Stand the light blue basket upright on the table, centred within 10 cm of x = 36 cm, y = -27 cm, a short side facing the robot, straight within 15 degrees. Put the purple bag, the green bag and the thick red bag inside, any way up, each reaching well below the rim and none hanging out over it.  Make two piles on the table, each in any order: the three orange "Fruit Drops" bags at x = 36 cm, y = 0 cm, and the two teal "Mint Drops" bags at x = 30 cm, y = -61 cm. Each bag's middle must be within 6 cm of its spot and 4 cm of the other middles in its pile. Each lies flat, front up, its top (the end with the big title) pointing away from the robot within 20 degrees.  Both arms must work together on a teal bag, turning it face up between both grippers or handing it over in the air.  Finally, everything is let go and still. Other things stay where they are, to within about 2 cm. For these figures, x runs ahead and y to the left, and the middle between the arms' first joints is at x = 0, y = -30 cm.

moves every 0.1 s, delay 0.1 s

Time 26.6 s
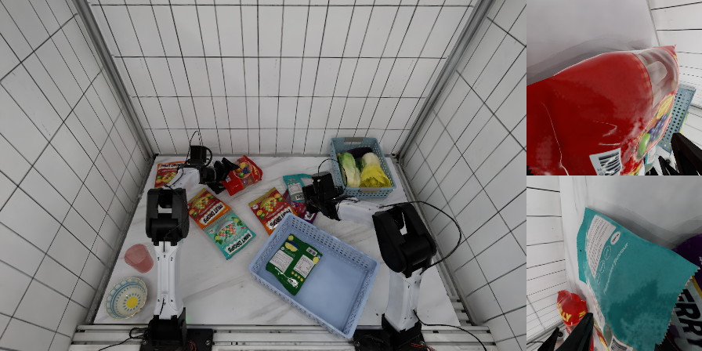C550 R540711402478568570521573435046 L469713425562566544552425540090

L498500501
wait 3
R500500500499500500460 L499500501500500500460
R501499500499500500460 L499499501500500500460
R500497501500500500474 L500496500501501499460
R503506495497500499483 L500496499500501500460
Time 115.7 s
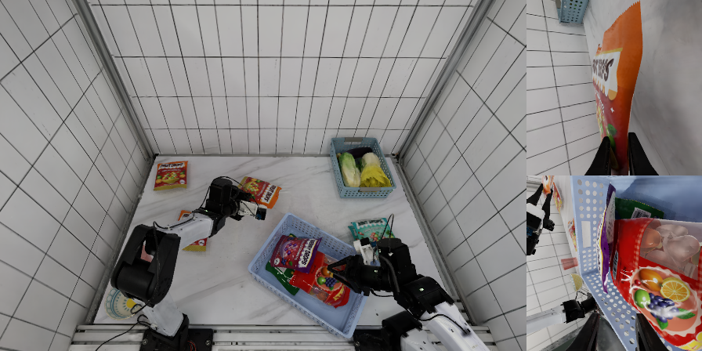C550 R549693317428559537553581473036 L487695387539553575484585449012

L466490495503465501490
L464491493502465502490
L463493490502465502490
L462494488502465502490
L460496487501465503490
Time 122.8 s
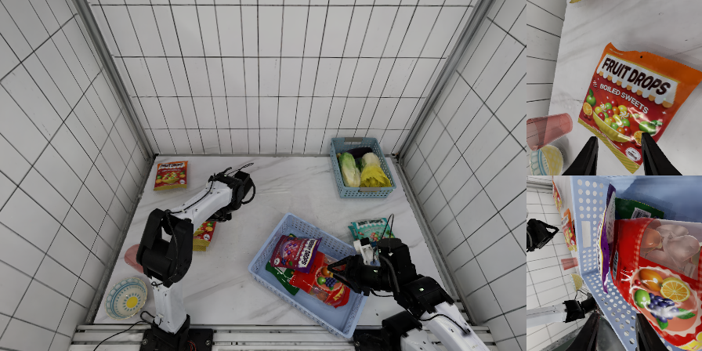C550 R549693317428559537553581473036 L448698370443579522581550531036

L485497533524488477500
L485496536525488477500
L484496537526488477500
L483494539526488477500
L483493540527488477500
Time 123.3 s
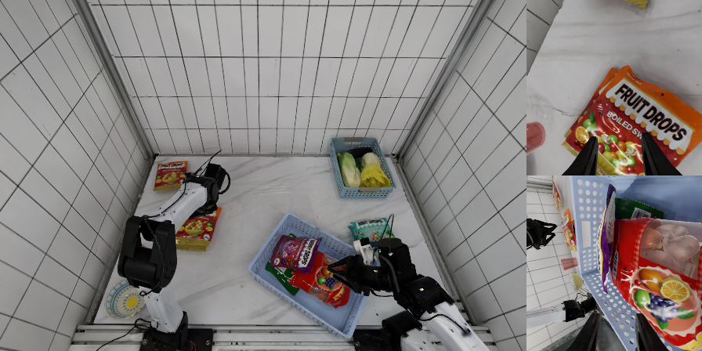C550 R549693317428559537553581473036 L437700376457586528582523553036

L482492542527488477500
L482492542528488477500
L481491543528489478500
L481491543529489478500
L481490543529489479500
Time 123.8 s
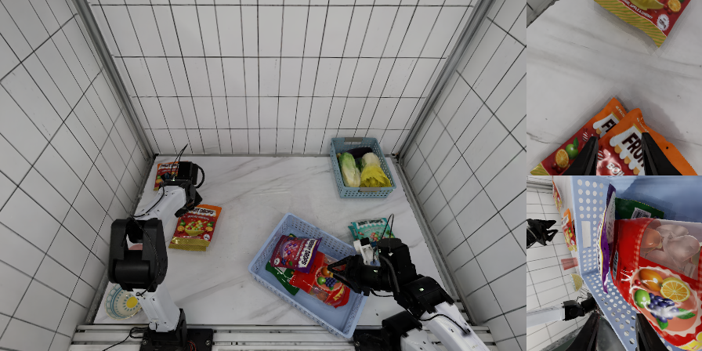C550 R549693317428559537553581473036 L426704385471587539572492569036

L481491543529488479500
L481492543528488479500
L481495543528488480500
L482499541527489480500
L483500538526489480500
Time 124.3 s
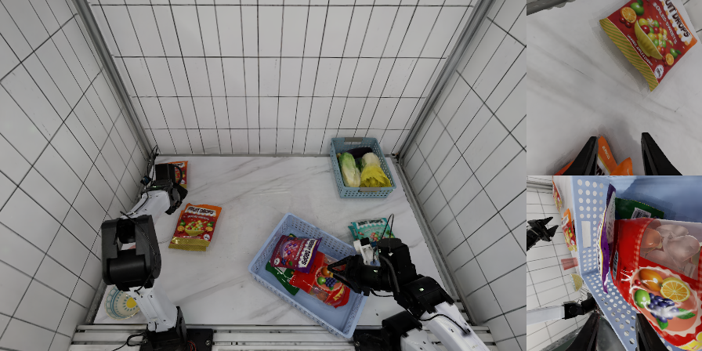C550 R549693317428559537553581473036 L416706394482582554552461576036

L483497538527488480500
L484495537528488480500
L485494535528488481500
L486494533528488481500
L487493531528488481500
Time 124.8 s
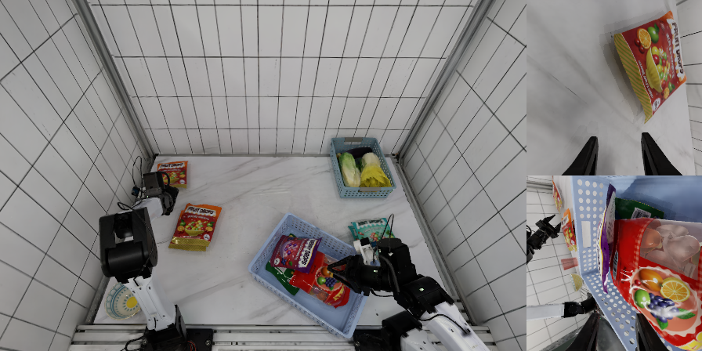C550 R549693317428559537553581473036 L409713400489573567526437573036

L489492528529487482500
L491491526529487482500
L494489523527489485500
L495486522524492488500
L495483520521494492500
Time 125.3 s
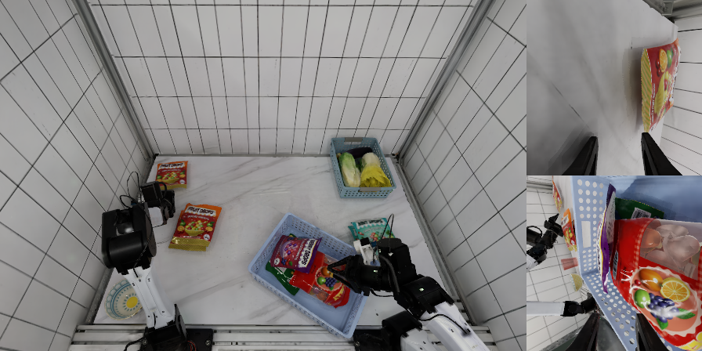C550 R549693317428559537553581473036 L407719404490562578499422562036

L496485517518497495500
L497488515514498498500
L497491513512500499500
L498492511510500500500
L498492510509501500500
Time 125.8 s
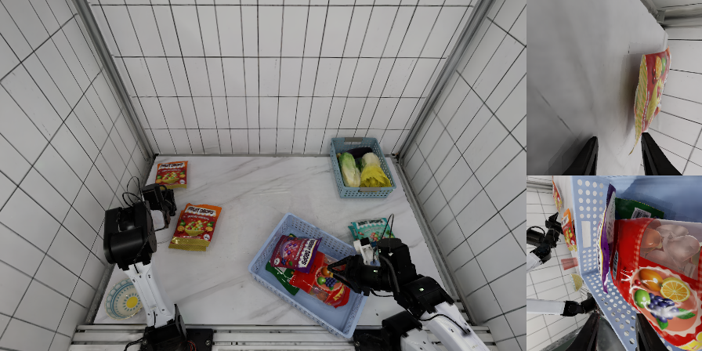C550 R549693317428559537553581473036 L406719406489556582493417555036

L499492508508501500500
L499492507507501500500
L499493507507501501500
L499493507507501501500
L499492507507501501500
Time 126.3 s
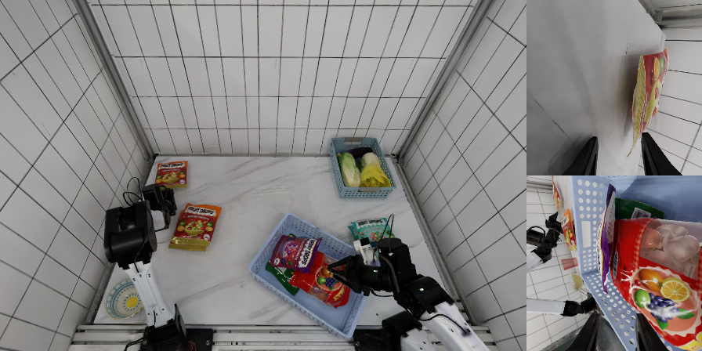C550 R549693317428559537553581473036 L406718407489554583493416554036

L499493505506501500500
L499493504505501500500
L499493503504501501500
L499493503503500501500
L500494503
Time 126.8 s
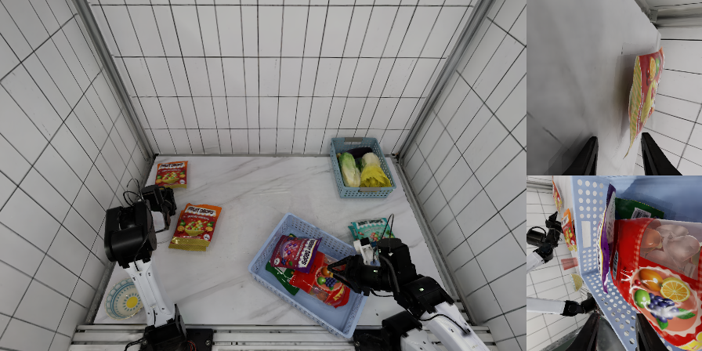C550 R549693317428559537553581473036 L406718408490551585493414550036

L500496502
L500498501
hold
hold
L500499506500500500510
L499500511500500500510
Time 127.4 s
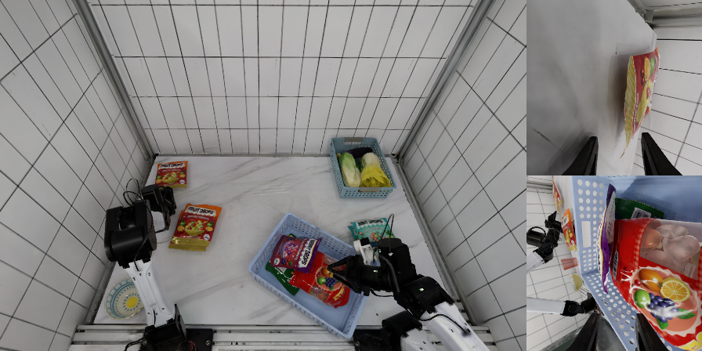C550 R549693317428559537553581473036 L406717408490550586494413550040

L497499517500500500506
L496499521
L497500520
L498502517
L500503514
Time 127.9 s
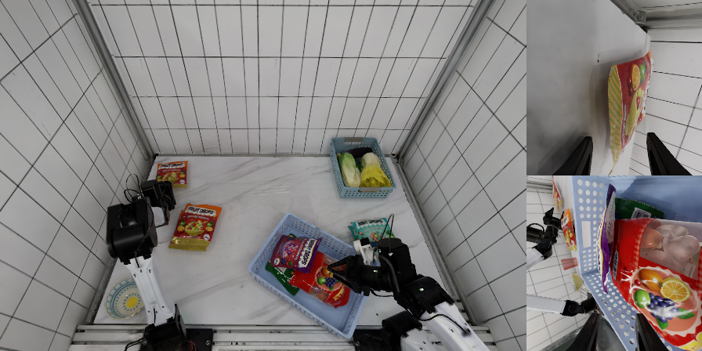C550 R549693317428559537553581473036 L404716415489548587494412548046

L501504509
L501504508
L500503508
L499503510
L499502511
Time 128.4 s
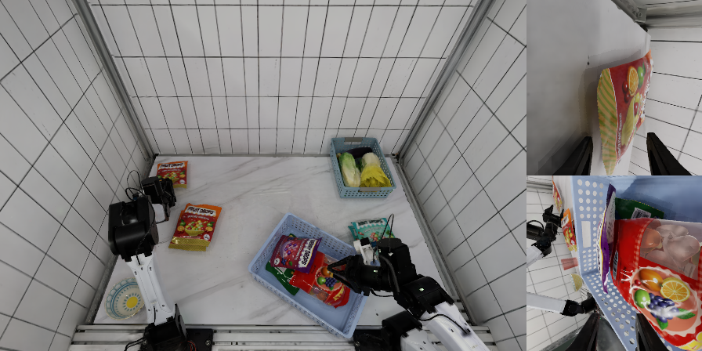C550 R549693317428559537553581473036 L403717418490549587494413548046

L500502509
L501503506
L501503503
L501503503
L501502503
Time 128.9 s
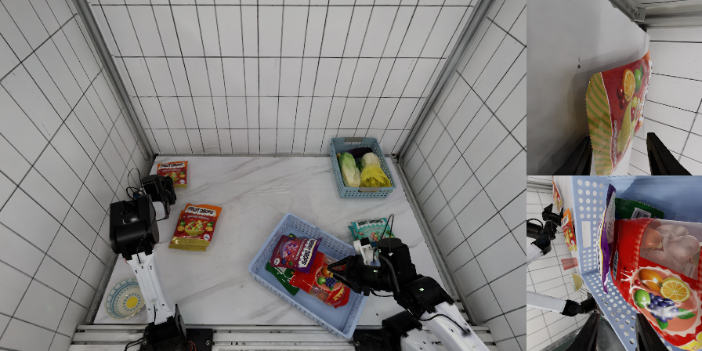C550 R549693317428559537553581473036 L403717420490549587494413548046

L501502503
L501502502
hold
hold
hold
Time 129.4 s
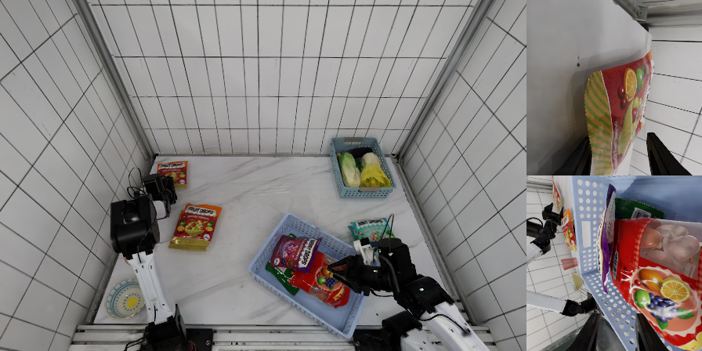C550 R549693317428559537553581473036 L403717420489550586494414550046

hold
hold
L500499500500500500460
L500498500500500500460
L500497501500500500474
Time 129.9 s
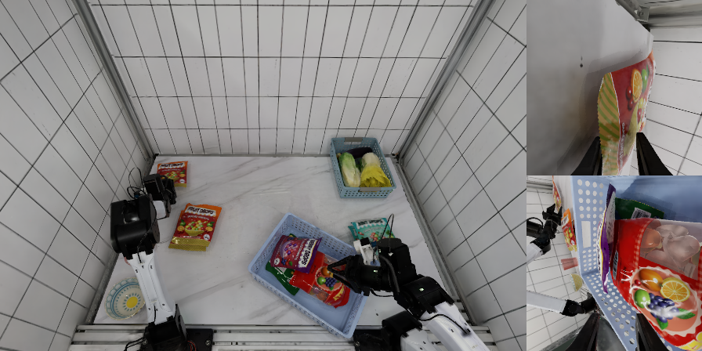C550 R549693317428559537553581473036 L403716421489549586494413549012

L500501498499500500488
L500488498499500500489
L500476498499500500489
L500460498
L500445498
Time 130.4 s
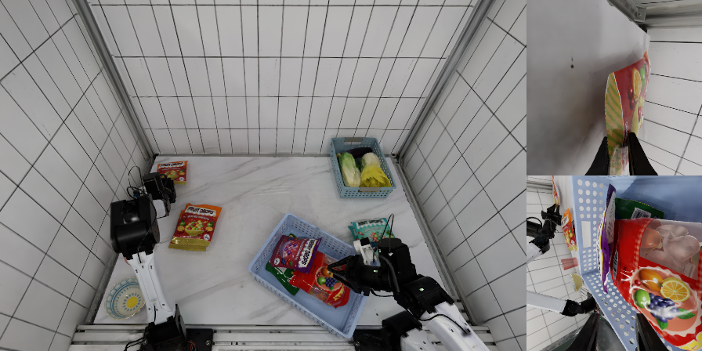C550 R549693317428559537553581473036 L403716420489552585493415551012

L500448499
L499452503505500501490
L499461504507501502490
L500468504507501502490
L499468505508501502490
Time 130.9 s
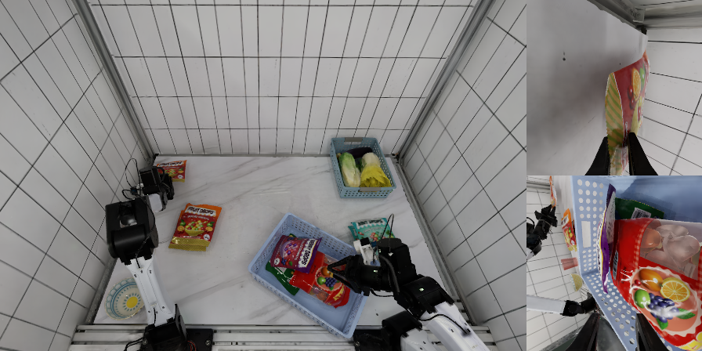C550 R549693317428559537553581473036 L404711419490557582492418556012

L499466506509501502490
L499467506508501502490
L499472505507500502490
L499482504505500502490
L499493504503500501490
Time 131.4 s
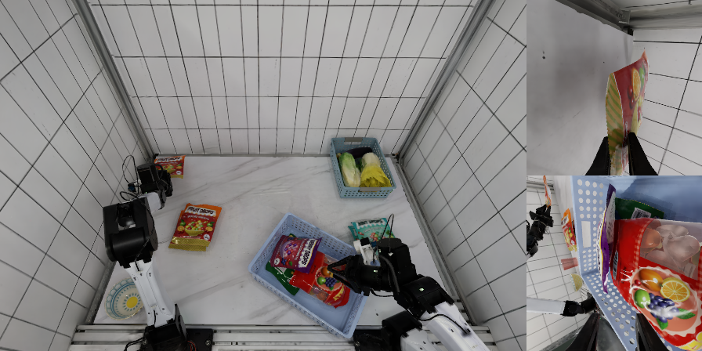C550 R549693317428559537553581473036 L403703420489551585493414551012

L500500503
L500502502
L500502501
L500503501
L500504500
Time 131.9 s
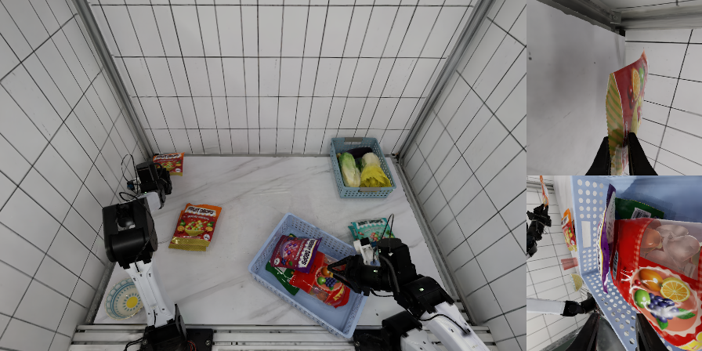C550 R549693317428559537553581473036 L403702420489550586494413550012

L500504500
L500504500
L500505500
L500504500
L500505500
L508490486498502500490
L516476472496503499490
L523472460496504499490
L527470454496504500490
L528477454497504500490
L527492454494504500490
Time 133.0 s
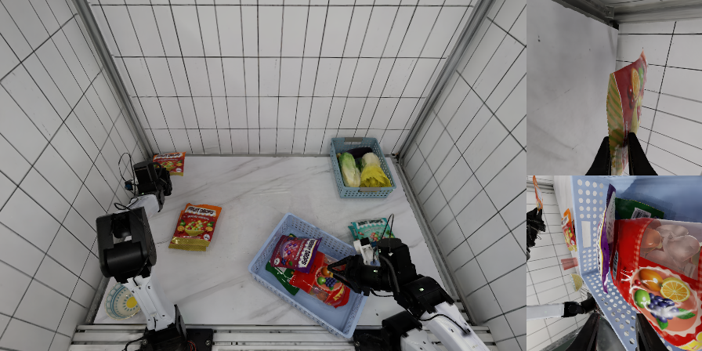C550 R549693317428559537553581473036 L410689410491549587495413549011

L526502452493503499490
L525504451493503499490
L525502451493502499490
L524500452494502500490
L524500452495502500490
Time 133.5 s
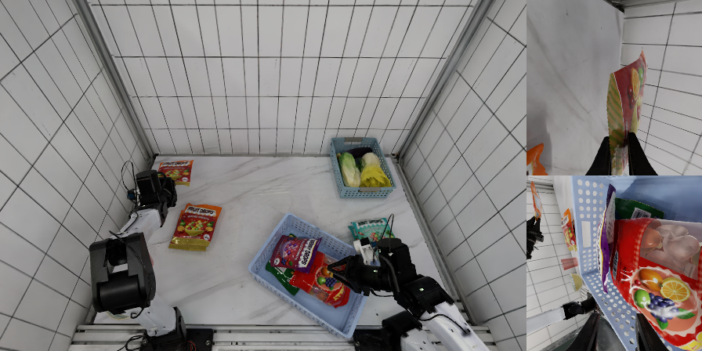C550 R549693317428559537553581473036 L420686394496552585498414552011

L523505451494501499490
L522509450493500499490
L522511450493500499490
L521514450492500499490
L520516450492499499490
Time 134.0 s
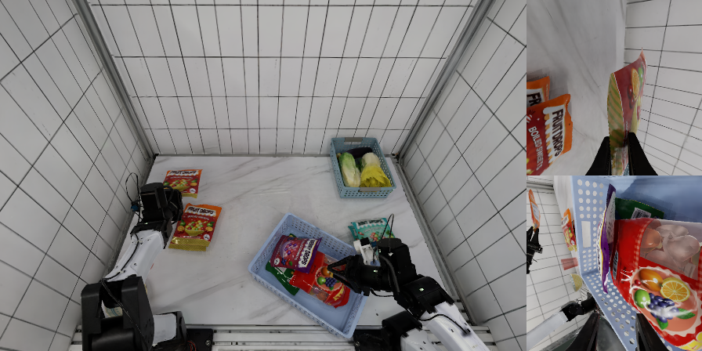C550 R549693317428559537553581473036 L430683378499552585500415552011

L520519450492499499490
L518528452491500499490
L515535456490500499490
L511538462490499499490
L507535470490499499490
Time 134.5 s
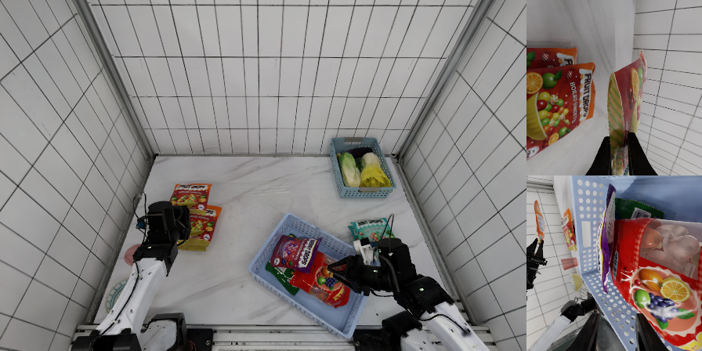C550 R549693317428559537553581473036 L439686364503554584502416554011

L502532479492498500490
L498530486494497500490
L497530490495497500490
L497525492497498500490
L497520495
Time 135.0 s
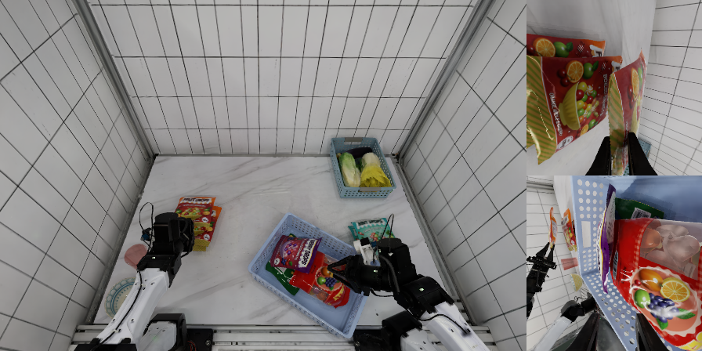C550 R549693317428559537553581473036 L440694359503559581502419559011

L497518496
L497519496
L498520495497498500490
L498521494497498500490
L497517494497498500490
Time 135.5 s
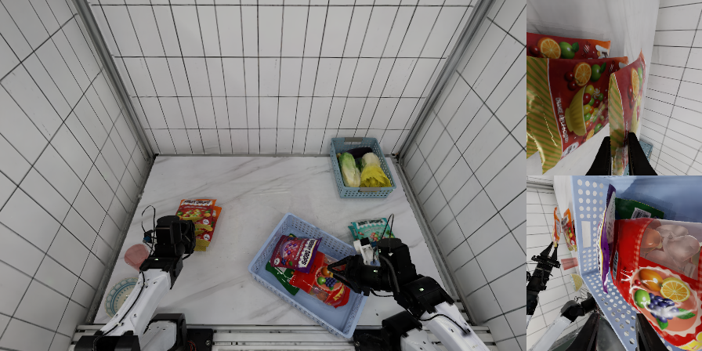C550 R549693317428559537553581473036 L440697360503558581502419558011

L497515494498498500490
L497512494
L497512493497498500490
L497513493496498500490
L497513493496498500490
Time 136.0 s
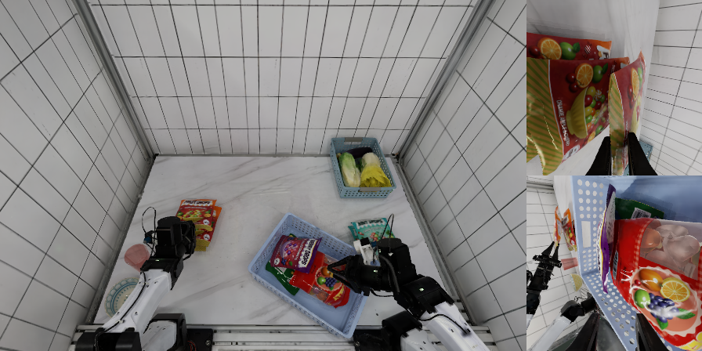C550 R549693317428559537553581473036 L440698360503558582502418558011

L497512493497498500490
L498509495
L499505497
L499504497
L499503497
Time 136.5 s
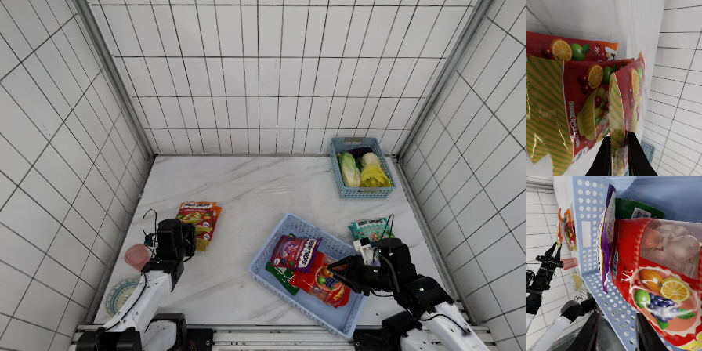C550 R549693317428559537553581473036 L439700359502559581501419559011

L499503497
L499503498
L499503498
L500503498
L500503498
L500502498
L500502498
L500502498
L500502498
L500502499
L500502499
L500502499
L500502499
R501495501501494496500 L500502499499501500525
R501490501502488493500 L500502498499501500525
R502485503503483490500 L501501492499501500520
R502483501504479489500 L502496489
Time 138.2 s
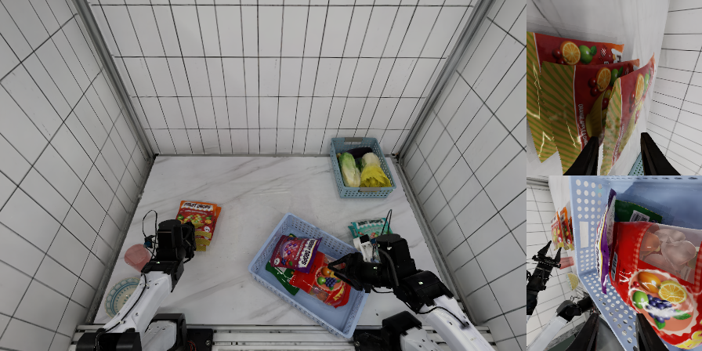C550 R550691320430564533559577477036 L439702357501561579501421561035

R504486500504477489500 L502493481
R506489499503476489500 L501493475
R508492499503475489500 L501483475
R508493499503475489500 L501474478
R509494500503475489500 L509474482492502498500
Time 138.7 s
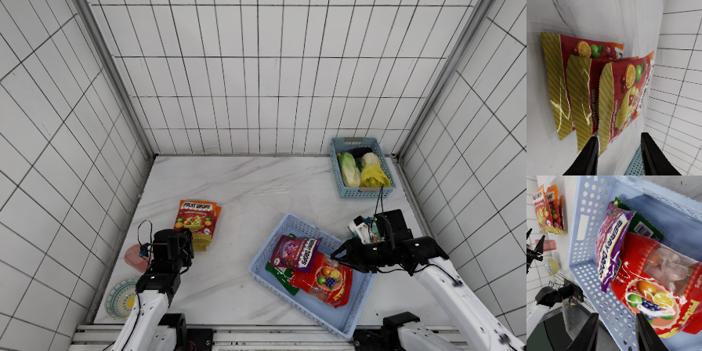C550 R553687325435574519575566496036 L439697348501559581501419559035

R510494501503475489500 L516474486486502496500
R512496503502476489500 L527482485482506499500
R514499503501477488500 L534495480479508503500
R512501498500482491500 L526502481483506504500
R512502498500482490500 L524501480486507507500
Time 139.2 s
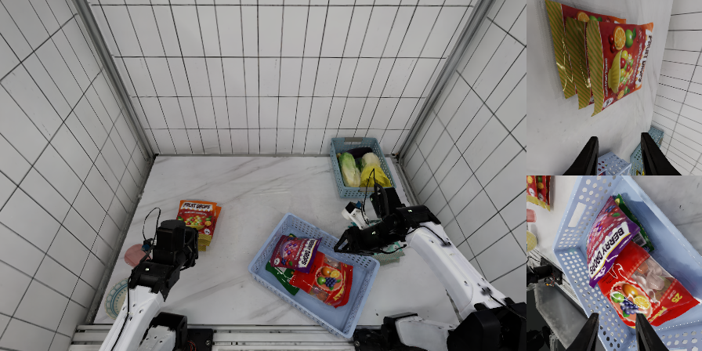C550 R557685330442581506581556520036 L451689343509572569510431571035

R513502500501482489500 L525498481488508509500
R511501500500486491500 L521495487492507508500
R512502502500485491500 L524495488492509508500
R514503502499484490500 L524497487492509509500
R511503501498486492500 L522495489494508507500
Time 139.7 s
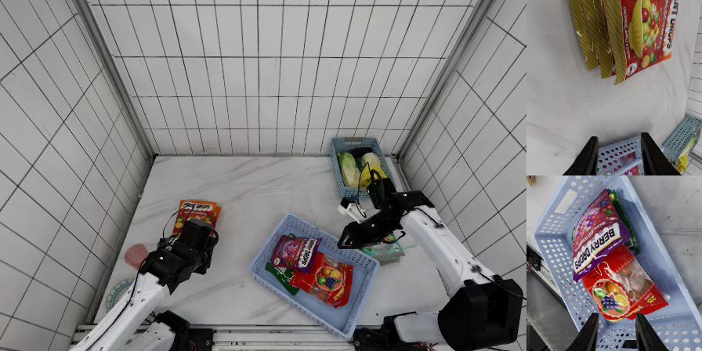C550 R560685334451587500581545537036 L461691336509583555528445578035

R511505501498486491500 L526493489494509506500
R512505499498485490500 L527495487493510506500
R511504500498487491500 L525494489494509506500
R511505500498486491500 L529496487493510505500
R511506498498486491500 L530497485492509504500
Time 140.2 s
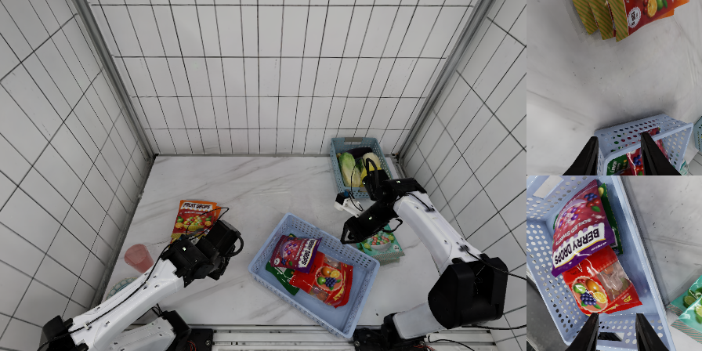C550 R564687339461592496578536551036 L473691330510589545546456577035

R510505498498486491500 L532497486492509504500
R509506497498486491500 L536498484491509503500
R507507497498485491500 L537499482489508501500
R507508497498485491500 L541500480487508500500
R506506495497489493500 L530500484490505499500
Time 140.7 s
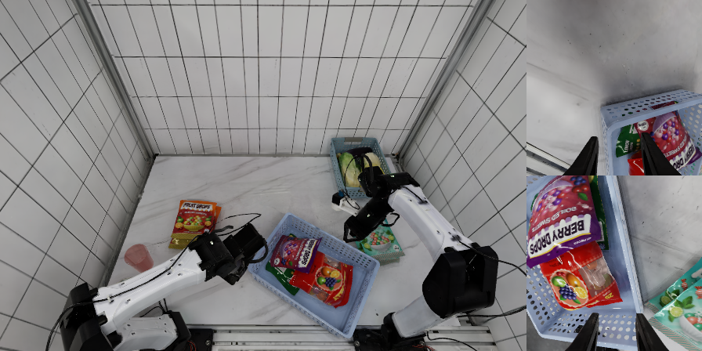C550 R567690342472596493572526564036 L487691324511594533559467574035

R506505494497490493500 L528501484489503499500
R505505494497490494500 L525502485488501498500
R503505494497490494500 L528501485488501497500
R503506494496491494500 L525502486488501497500
R503504494496493495500 L521501487490501497500
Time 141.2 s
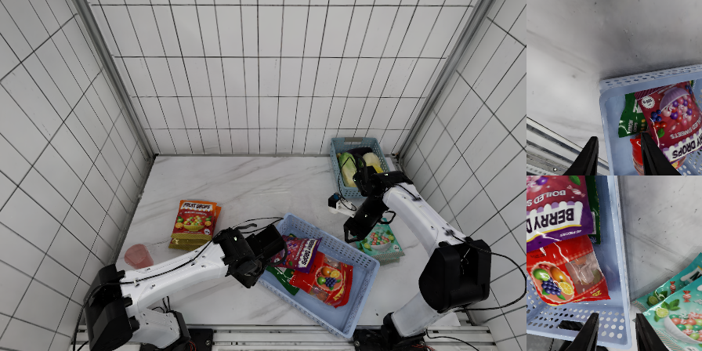C550 R569692343479598492566520572036 L497693320513597522562475575035

R503503494497494496500 L517500490491500498500
R502504494497494495500 L514501491491499498500
R501505493497493495500 L513501491490497498500
R501507494497492495500 L512502491489496498500
R502507494497492495500 L512502492489496497500
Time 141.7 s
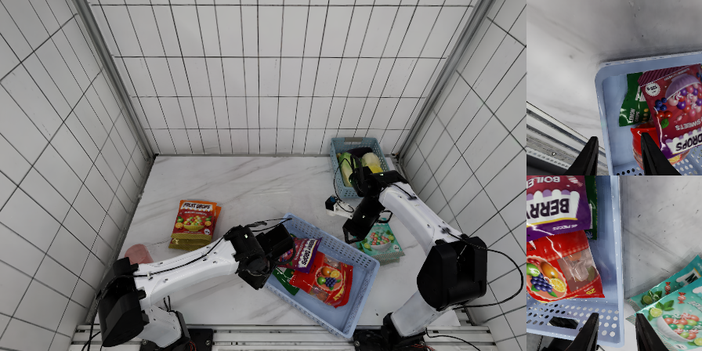C550 R570693343485598491562516577036 L502694318514598514560481578035

R502508494497492494500 L511502492488496497500
R502508493497493495500 L509501493490496498500
R502507493496495496500 L507500495492497498500
R502506492496497497500 L505499496495498499500
R502506491495498498500 L503498497496498499500
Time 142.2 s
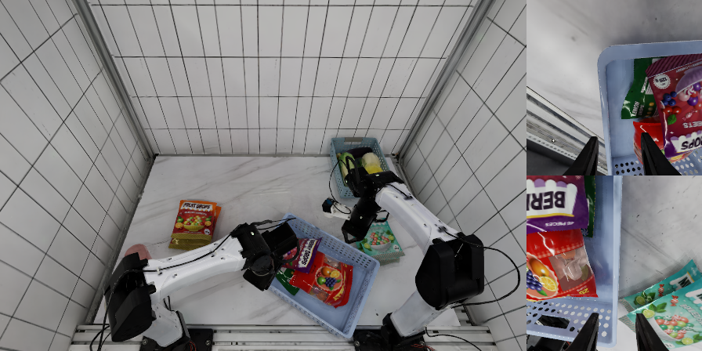C550 R570694344490599493557512581036 L504695316516599506558486580035

R501505491495499498500 L502498498497498499500
R501505490495499499500 L502498499497499500500
R501505490495499499500 L502498499497499500500
R501503491495499499500 L502499499
R501501493496500499500
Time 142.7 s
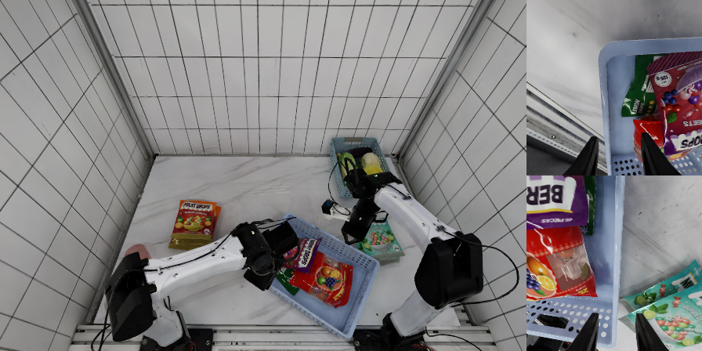C550 R570695343491599490556513582036 L505695316516599504557487581035

R500500495
R500499498
hold
hold
hold
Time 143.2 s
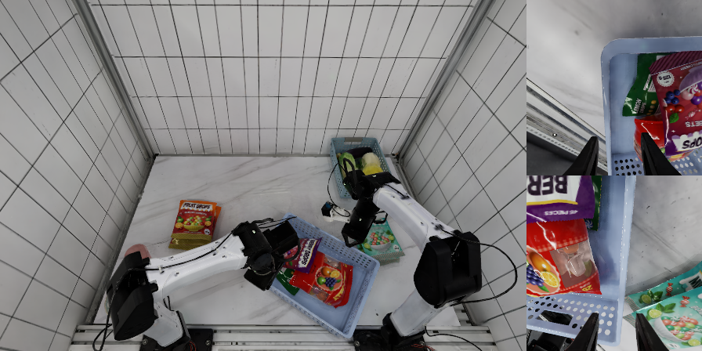C550 R570695342492599487556515581036 L505695315516599503557488582035

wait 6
R500510501 L500511501
R500519501 L500520501
R500525501 L500526500
R500524501 L499525499
R499520504 L501521500
R499518504 L501518501
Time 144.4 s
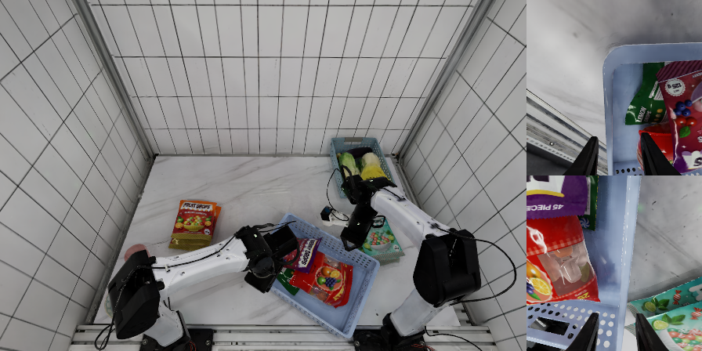C550 R571701341492599486556516581036 L505701315515599503556489582035

R499517504 L501517501
R499516503 L499516500
R499515502 L499515500
R500514501 L498515499
R500514501 L498515499
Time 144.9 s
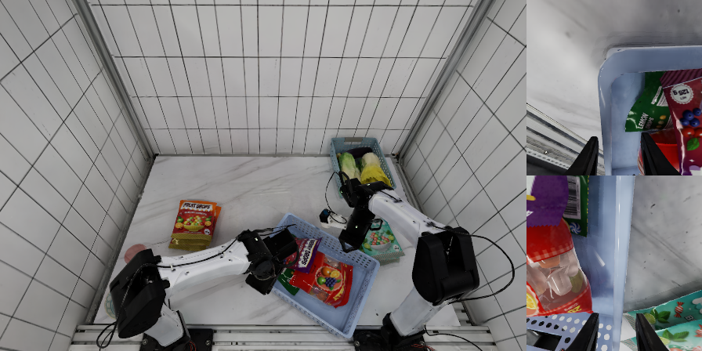C550 R570706341492599487556515581036 L505706316516599503556488582035

R500512501 L498513499
R500509501 L498510499
R500507500 L498508499
R500506500 L497507499
R500506499 L497507498
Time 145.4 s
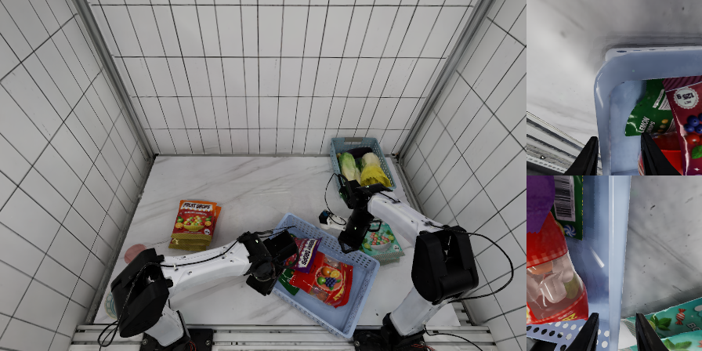C550 R570708342492599488556515581036 L506707316517599504556487582035

R500505499 L497505499
R500504499 L499503500
R500502500
hold
hold
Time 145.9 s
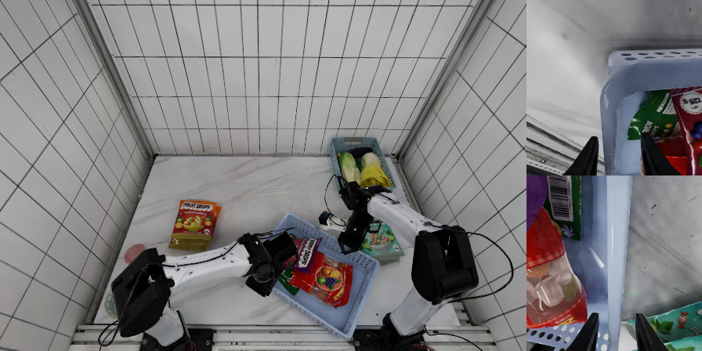C550 R570709342492599488556515581036 L505708315516599503556488582035

hold
hold
R500500499500500500464 L499500500500500500465
R500500499500500500464 L499500500500500500465
R500500499500500500485 L499500500500500500484
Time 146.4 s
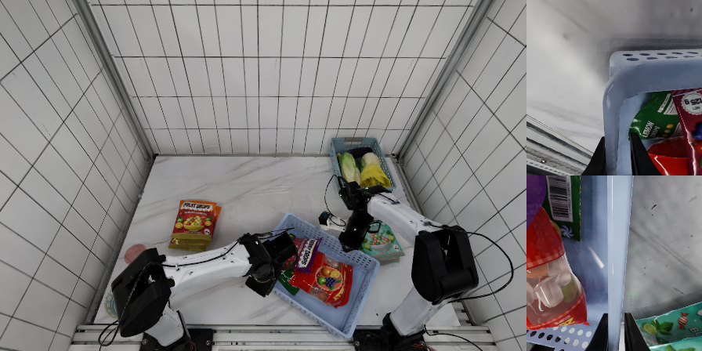C550 R570709342491599488556515581005 L504709315515599502558489581005

L501499501500499499496
L501499501500499499495
R501500500500500500495 L501499501500499499495
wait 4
R500491499500501500495 L498491504500500499495
R499482499500503500495 L496482507500502499495
R496482499500508500495 L488481519500508499495
R493481498500514500495 L482480531501513499495
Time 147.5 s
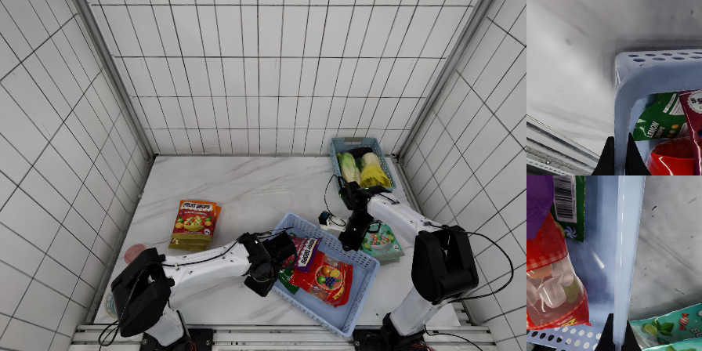C550 R570709342491599488558515580006 L503708317515599501560490579005

R493482498501512500495 L485481527501512499495
R492483497501514500495 L485483531501513499495
R492484496501516500495 L485485535502515498495
R494484497501514499495 L488486532502514498495
R491484496502516499495 L487487535502515498495
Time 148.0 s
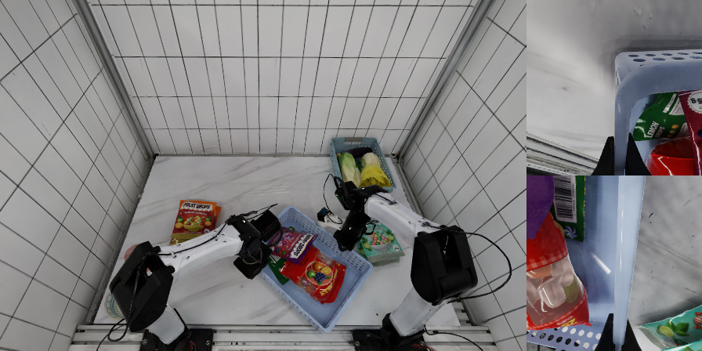C550 R565708341488599488571517568006 L495707328515599497573491568005

R490484494502518499495 L487486537502517498495
R491485495502516499495 L490487533502515498495
R489486494502517500495 L489487535503516498495
R486486493502518500495 L489488538502517498495
R488487493501516500495 L491487533502516498495
